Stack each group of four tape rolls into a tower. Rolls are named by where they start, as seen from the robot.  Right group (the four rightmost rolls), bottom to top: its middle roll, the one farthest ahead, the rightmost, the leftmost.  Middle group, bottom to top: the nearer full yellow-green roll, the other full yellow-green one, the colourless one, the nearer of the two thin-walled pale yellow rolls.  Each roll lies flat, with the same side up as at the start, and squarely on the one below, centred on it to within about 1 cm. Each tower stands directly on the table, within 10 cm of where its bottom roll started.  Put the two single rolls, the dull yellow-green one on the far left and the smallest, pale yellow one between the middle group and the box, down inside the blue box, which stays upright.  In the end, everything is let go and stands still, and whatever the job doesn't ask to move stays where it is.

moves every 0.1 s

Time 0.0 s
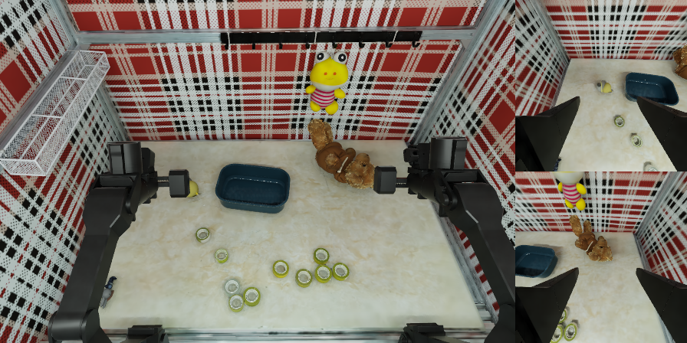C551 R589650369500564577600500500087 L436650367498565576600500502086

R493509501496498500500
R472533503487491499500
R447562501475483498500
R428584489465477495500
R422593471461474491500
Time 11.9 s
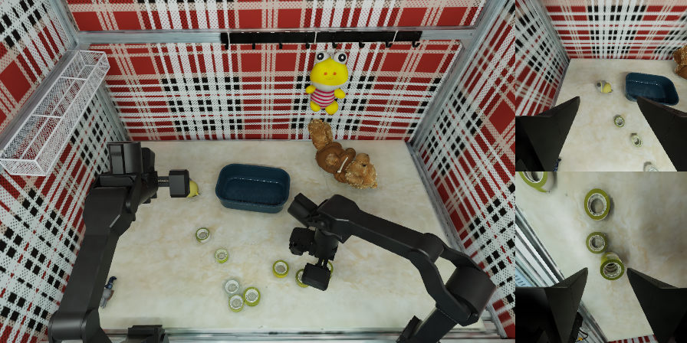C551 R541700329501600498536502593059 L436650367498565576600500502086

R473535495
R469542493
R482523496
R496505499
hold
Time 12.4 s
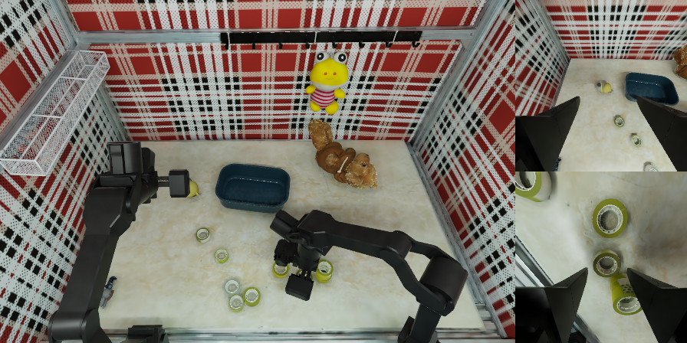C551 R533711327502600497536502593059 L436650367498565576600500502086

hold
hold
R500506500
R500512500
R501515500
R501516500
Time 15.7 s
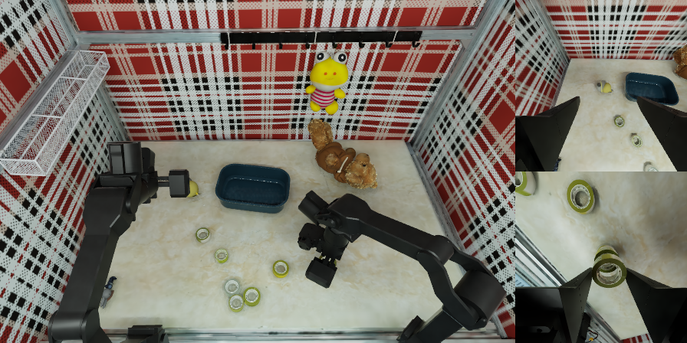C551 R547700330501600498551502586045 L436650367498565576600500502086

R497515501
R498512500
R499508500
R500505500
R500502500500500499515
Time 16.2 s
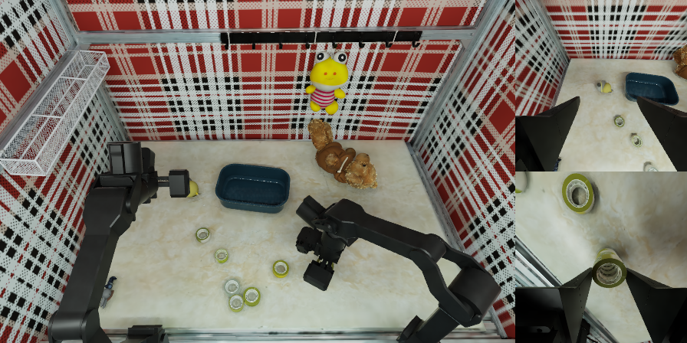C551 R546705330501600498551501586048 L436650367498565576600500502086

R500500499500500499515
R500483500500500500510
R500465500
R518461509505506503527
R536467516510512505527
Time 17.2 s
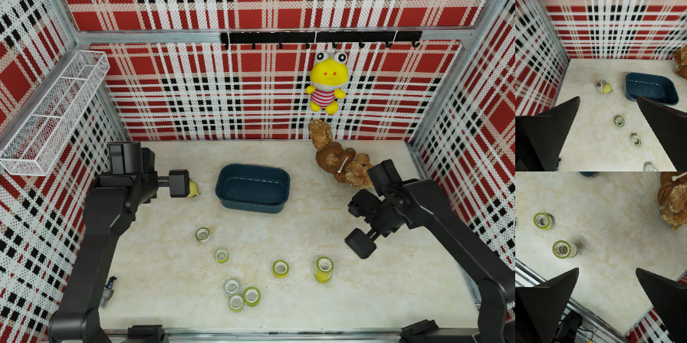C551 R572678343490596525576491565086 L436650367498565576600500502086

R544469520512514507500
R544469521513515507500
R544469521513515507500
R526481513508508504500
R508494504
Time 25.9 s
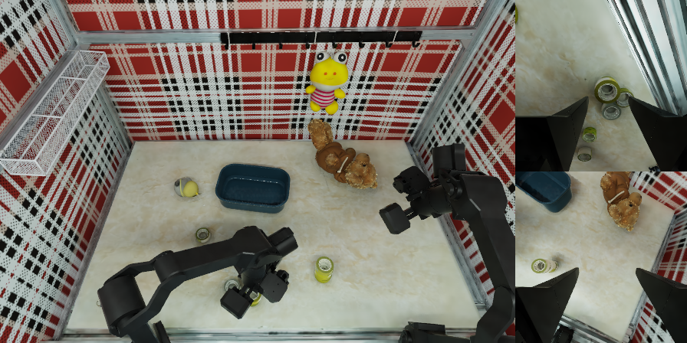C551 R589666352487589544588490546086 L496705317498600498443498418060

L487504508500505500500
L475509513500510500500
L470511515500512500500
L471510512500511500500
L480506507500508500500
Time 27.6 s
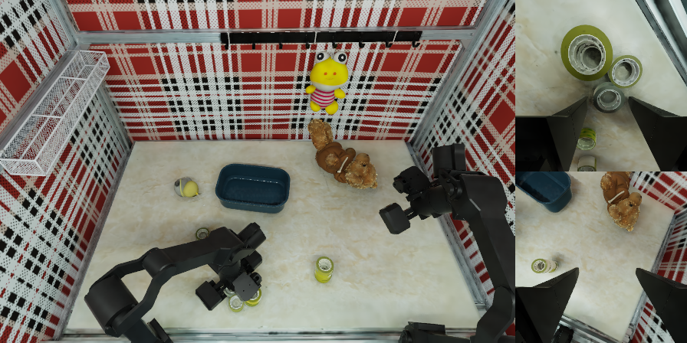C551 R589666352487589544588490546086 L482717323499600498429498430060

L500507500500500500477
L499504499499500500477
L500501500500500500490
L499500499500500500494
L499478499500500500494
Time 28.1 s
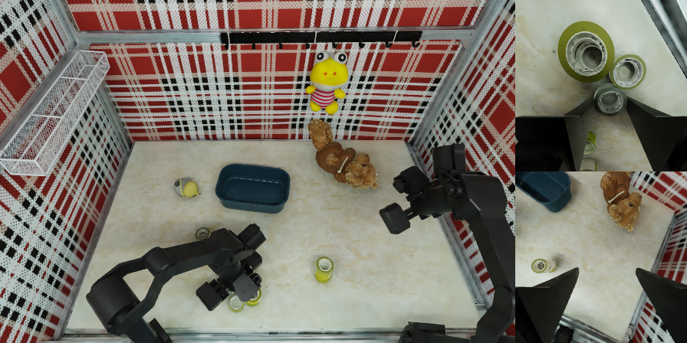C551 R589666352487589544588490546086 L482717323500600499429499430043

L500455499500500500494
L509459497500492500504
L518477493499483500500
L523486491500479500500
L523485491500479500500
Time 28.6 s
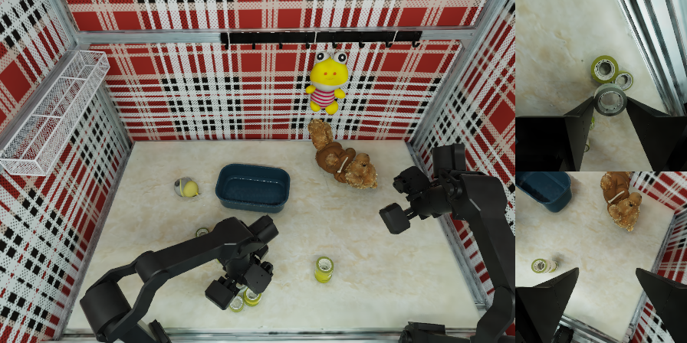C551 R589666352487589544588490546086 L489703321499600499445498416043

L523484491500485500500
L523485491500490500500
L513491495500496500500
L504497499
hold
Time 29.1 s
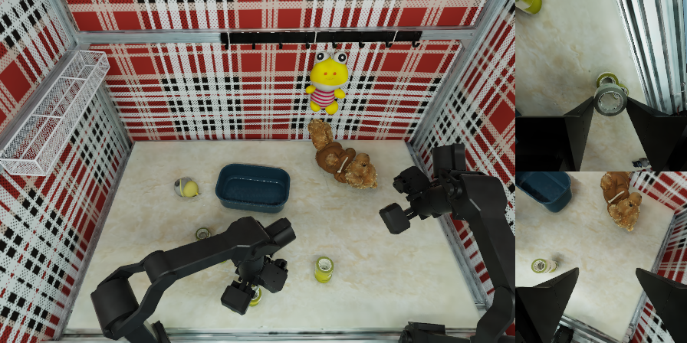C551 R589666352487589544588490546086 L495698318499600499456498410043

hold
hold
L501506499
L502512499
L502515499
L502515499
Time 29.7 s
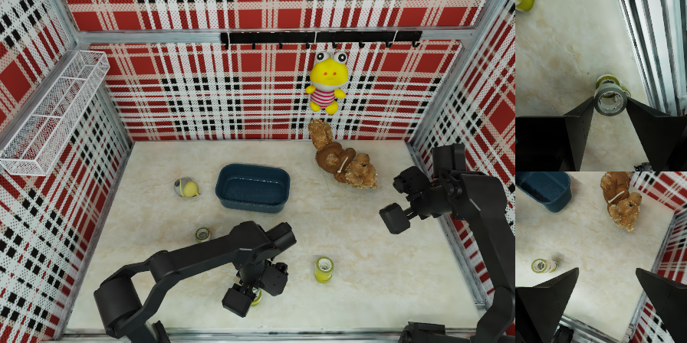C551 R589666352487589544588490546086 L495702318499600499455498411043

L502515499
L502515499
L502515499
L502511500
L500506500
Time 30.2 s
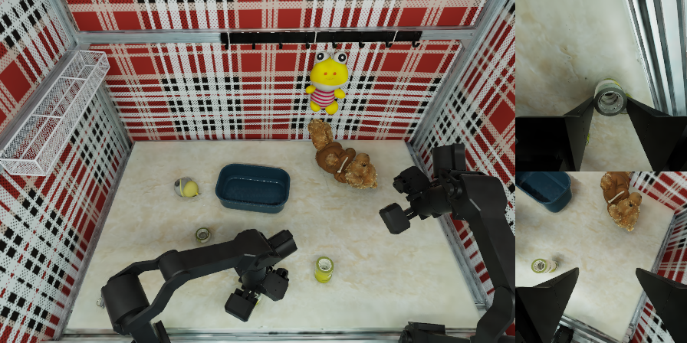C551 R589666352487589544588490546086 L496709317499600499455498411043

L500503500
L500502499500500500515
L499500500500500500515
L499484500500492501510
L500467500500483500500
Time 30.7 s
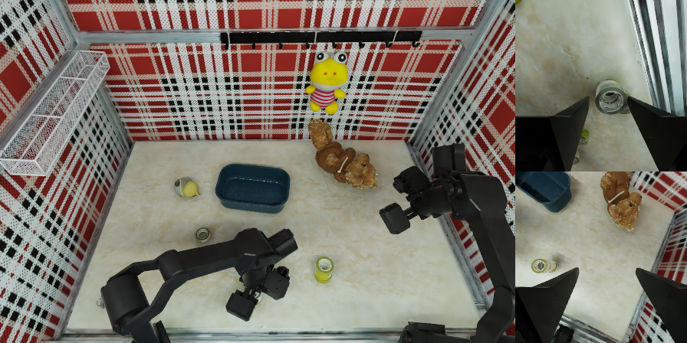C551 R589666352487589544588490546086 L497706317499600499461498408057

L485464495500479500500
L470471489500479500500
L478486492500488500500
L493496497500496500500
hold
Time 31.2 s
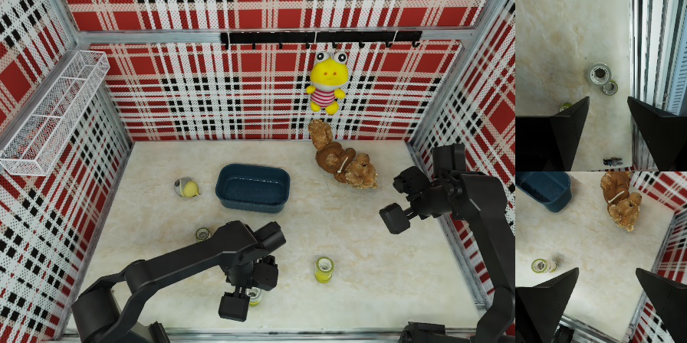C551 R589666352487589544588490546086 L489696314499600499483499402057

hold
hold
L498510499500495500500
L493531498500484500500
L488547495500475500500
L488541495500478500500
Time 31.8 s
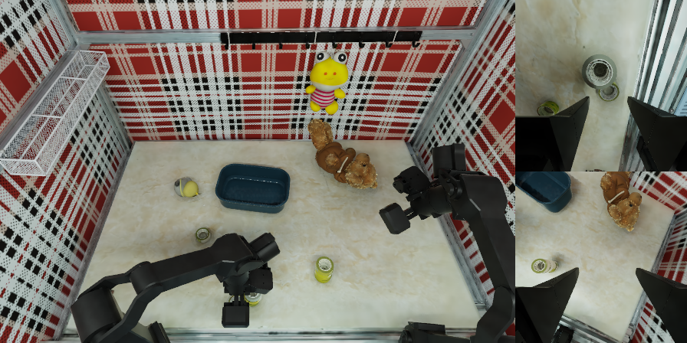C551 R589666352487589544588490546086 L485708313499600499505499400057

L493520498500489500500
L499504500
hold
hold
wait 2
L500506500
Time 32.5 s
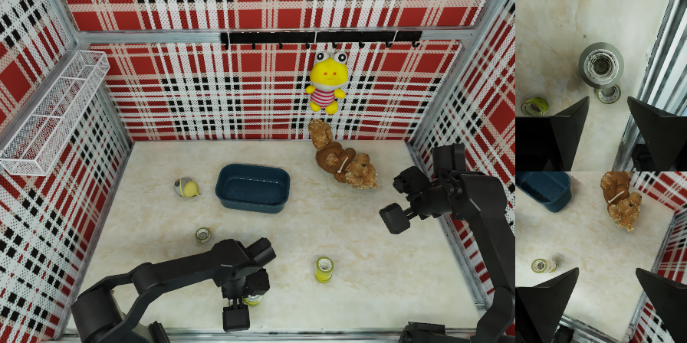C551 R589666352487589544588490546086 L484712312499600499511499401057

L501512499
L500515498
L500515499
L500512499
L500507499500500500476
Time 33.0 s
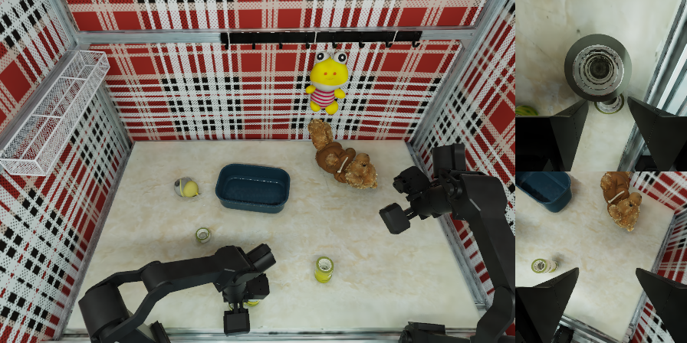C551 R589666352487589544588490546086 L484718312499600499510499401051

L500503500500500500476
L500501500500500500489
L500500500500500500495
L499485499500500500495
L498469499500500500494
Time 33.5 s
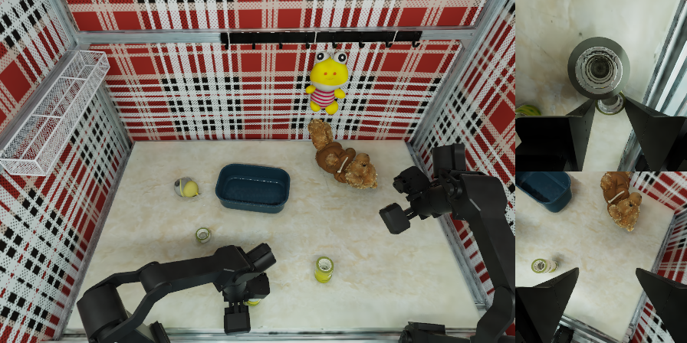C551 R589666352487589544588490546086 L484715312499600500510500401039

L498454500500503500504
L497448499500506500500
L510459505500505500500
L522474509
L528481512
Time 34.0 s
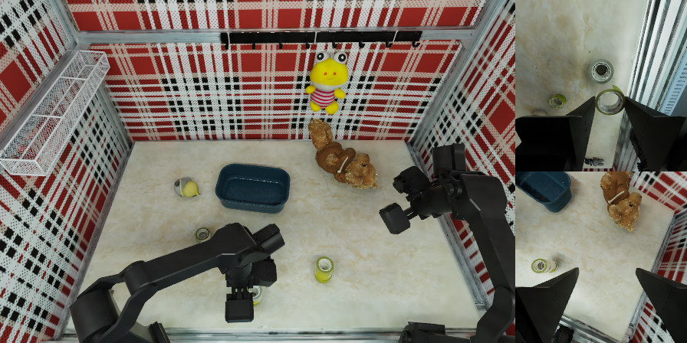C551 R589666352487589544588490546086 L489696314498600499504499400039

L528481512
L516488507
L506496503
hold
hold
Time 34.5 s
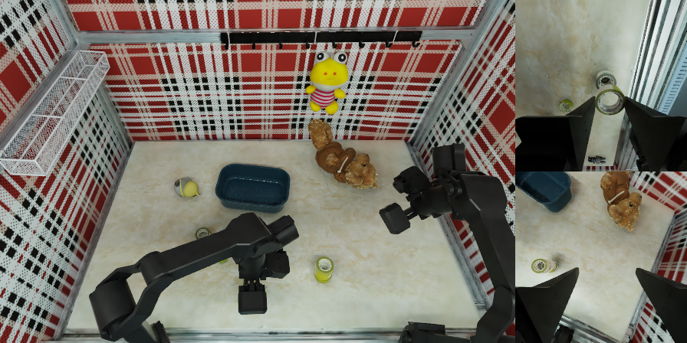C551 R589666352487589544588490546086 L495692317498600499504499400039

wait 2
L501505500
L502511501
L502515501
L502515501
L502514501
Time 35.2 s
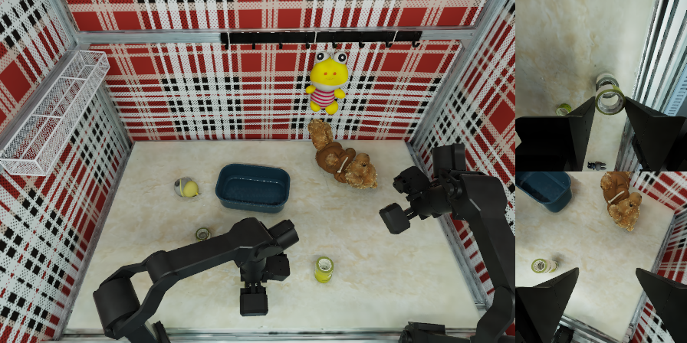C551 R589666352487589544588490546086 L495698317498600499504499400039

L502515501
L503514501
L503514500
L502509500
L501505500
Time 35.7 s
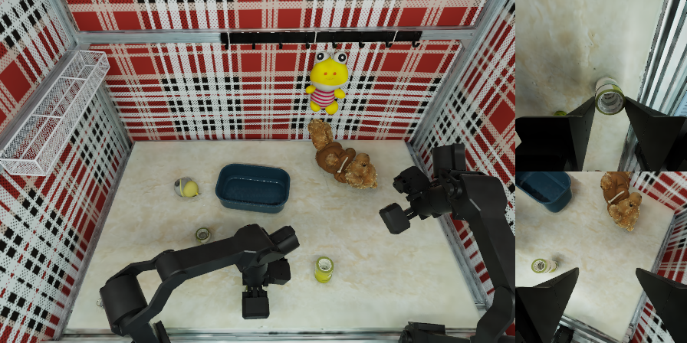C551 R589666352487589544588490546086 L496704317498600499504499400039

L500503501
L500502500500500500516
L500500500500499499516
L500480500501492498512
L500461500503484496500
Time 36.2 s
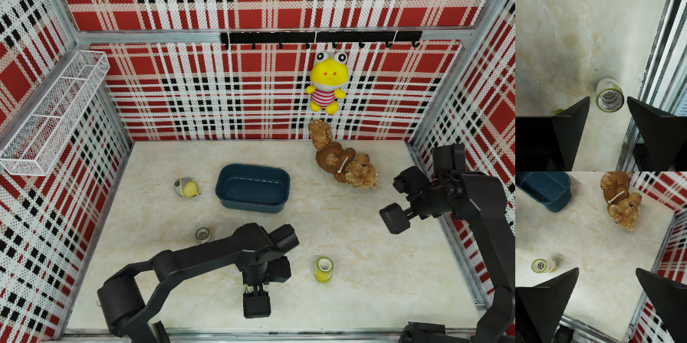C551 R589666352487589544588490546086 L497700317500600500511500401056

L501470500502488497500
L500490500501496499500
hold
hold
hold
L500501504500499499500
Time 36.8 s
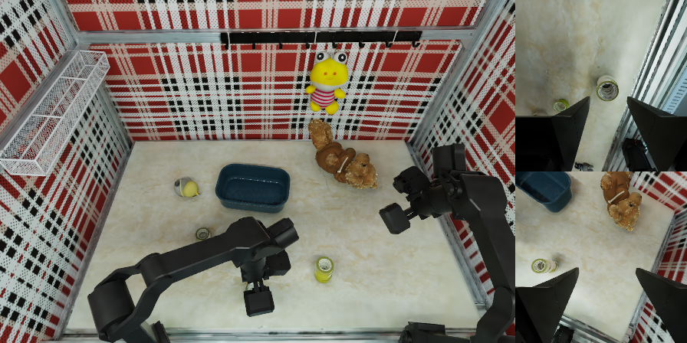C551 R589666352487589544588490546086 L496695317502600501519501402056

L497504514500494498500
L491509527500487497500
L484512540501482496500
L477514550502478494500
L469516554503475494500
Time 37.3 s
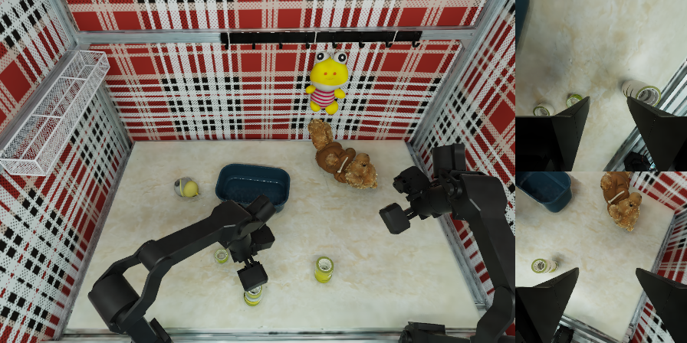C551 R589666352487589544588490546086 L488700335508600505545501411056

L460517555503473494500
L453517553504473494500
L448516548504474494500
L449514540505476495500
L454512531504480496500
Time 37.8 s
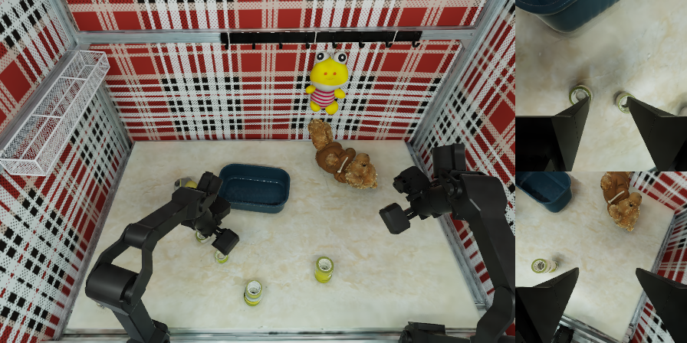C551 R589666352487589544588490546086 L464708358512598517580501439056

L463509521503484497500
L477505512502491498500
L490502504501496499500
hold
hold
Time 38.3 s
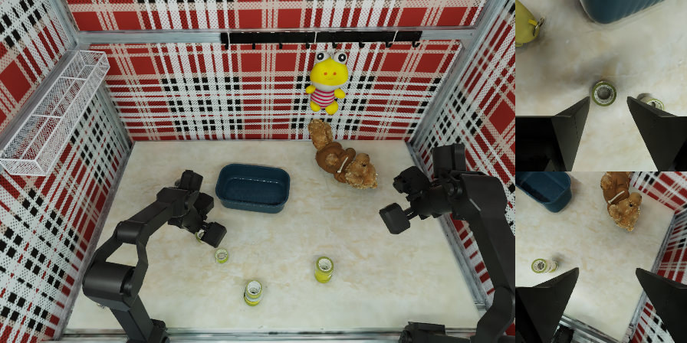C551 R589666352487589544588490546086 L456710362512597521586500449056

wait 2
L499505503
L498511505
L497513505
L498514503
L500515500
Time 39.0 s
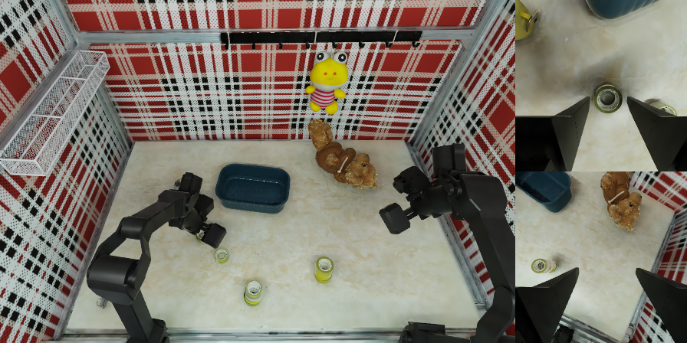C551 R589666352487589544588490546086 L455715363512597521586500450056

L500512500
L500506500500500500479
L499503500500500500479
L500502499499500500492
L500500499499500500495
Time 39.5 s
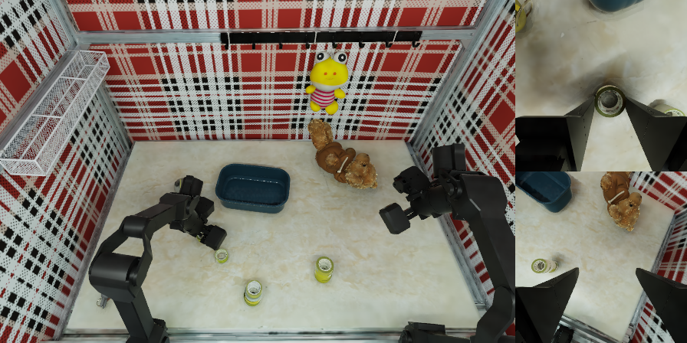C551 R589666352487589544588490546086 L455718363512597521586500450041

L500489500500500500495
L500480500500500500495
L510468513500492500505
L520462525500484500500
L526458531500480500500
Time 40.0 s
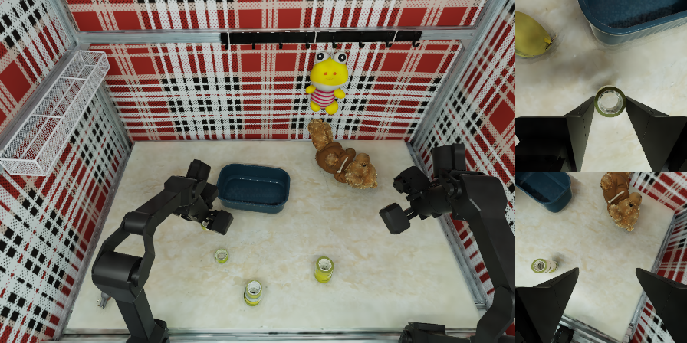C551 R589666352487589544588490546086 L461705369509597522592500462041

L524459530500481500500
L524460530500489500500
L525460530500497500500
L525459530
L525460529
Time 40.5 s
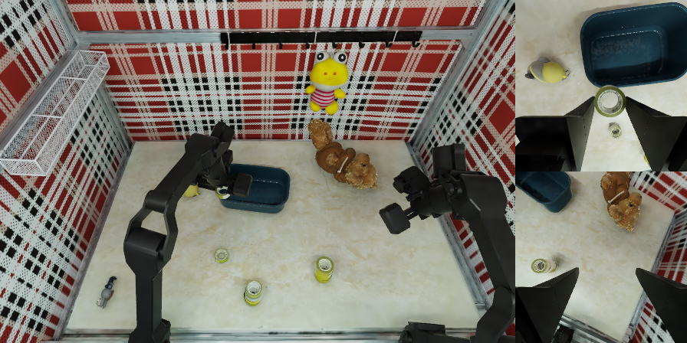C551 R589666352487589544588490546086 L473686385506597523596501473041

L514475518
L504492505
hold
hold
hold
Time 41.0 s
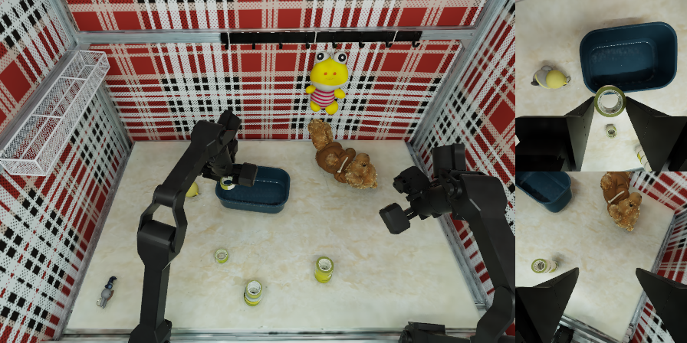C551 R589666352487589544588490546086 L475682388505597523596501474041

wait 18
L504507505
L512527518
L520551531
L526565534
L523563529
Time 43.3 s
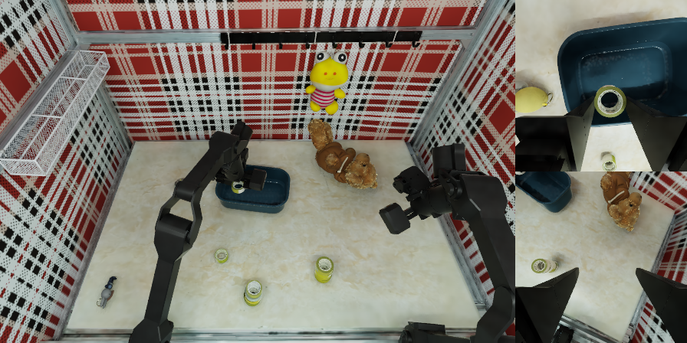C551 R589666352487589544588490546086 L483703399505597522596501473041

L516545518
L506519508
L500503503
hold
hold
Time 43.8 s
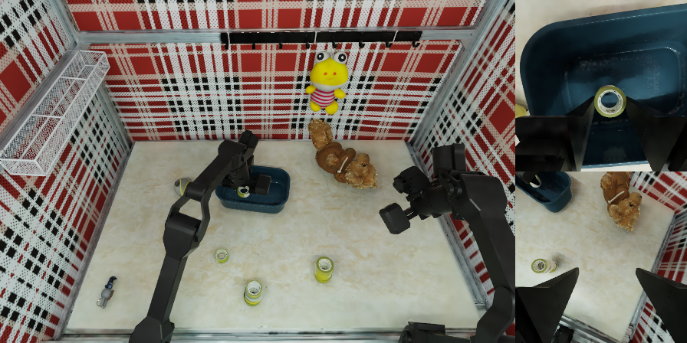C551 R589666352487589544588490546086 L486711402505597522596501473041

hold
L500506500
L500512500
L499516501
L500513501
L500510500
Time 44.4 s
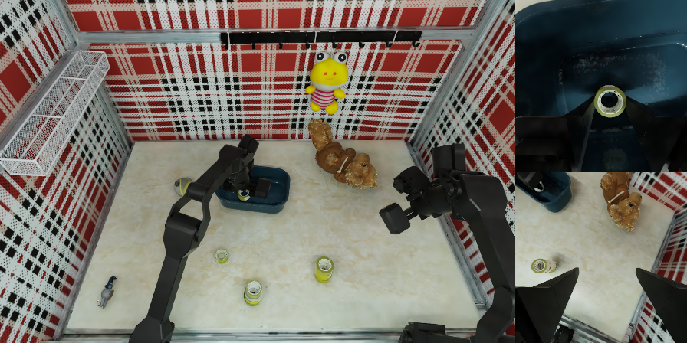C551 R589666352487589544588490546086 L486716402505597522596501473041

L500507499
L500502500500499500516
L500500500500499500516
L499480500500500500509
L500461500
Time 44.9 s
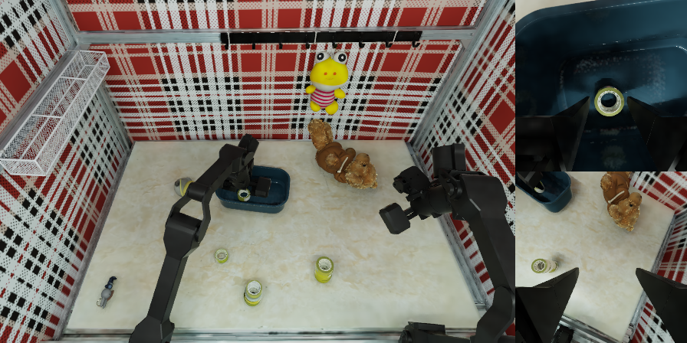C551 R589666352487589544588490546086 L486712402505597523597501474056

L496458484506505498495
L495477482506505498500
L491484470508509497500
L489475461510511497500
L485469453511512496500
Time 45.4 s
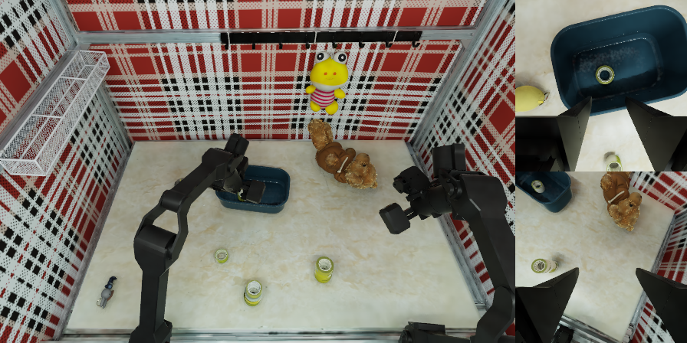C551 R589666352487589544588490546086 L482697388513593534592501462050

L492480474507507498500
L497495491
hold
hold
hold
L500502497
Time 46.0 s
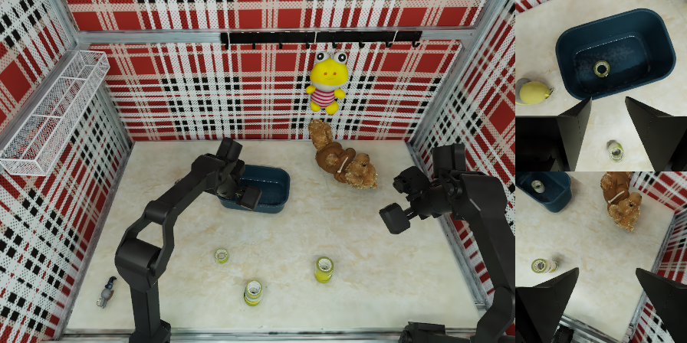C551 R589666352487589544588490546086 L481693384516592537591501458050

L498503492
L496507484
L494511476
L492514470
L490517464
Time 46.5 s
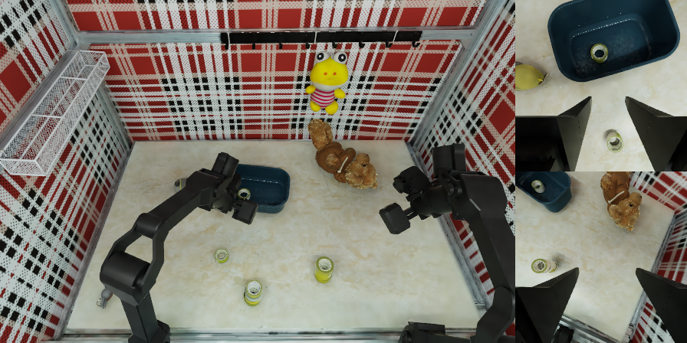C551 R589666352487589544588490546086 L478698373516592537591501458050

L489520461
L487521460
L487522461
L487522463
L489520468
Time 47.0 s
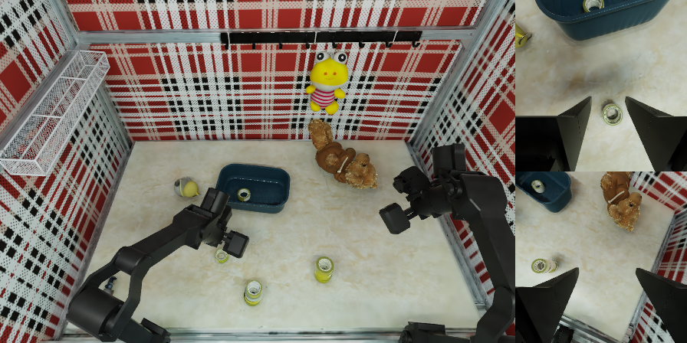C551 R589666352487589544588490546086 L472708353516592537591501458050

L491515476
L494509486
L498503494
hold
hold
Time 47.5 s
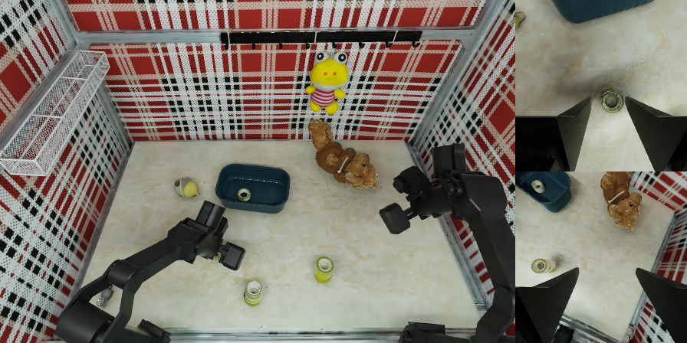C551 R589666352487589544588490546086 L470711348516591537591501458050

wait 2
L502505497
L504510495
L506512494
L504513497
L501514499
